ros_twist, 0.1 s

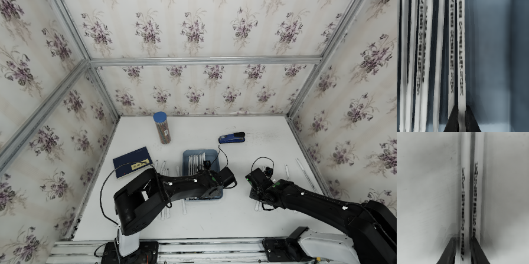R 215 -236 18, 37 -18 -91, -40 -92 2, 16. L 247 9 23, 41 2 -91, 3 -100 -1, 6. Camera -60 51 789, 65 -1 -76, -2 -100 0

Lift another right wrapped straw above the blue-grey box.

right_twist: {linear: {x: 0.001, y: 0.002, z: -0.014}, angular: {x: 0.00, y: 0.00, z: 0.00}}
right_gripper: {position: 0.016}
left_twist: {linear: {x: 0.000, y: 0.000, z: 0.000}, angular: {x: 0.00, y: 0.00, z: 0.00}}
left_gripper: {position: 0.004}
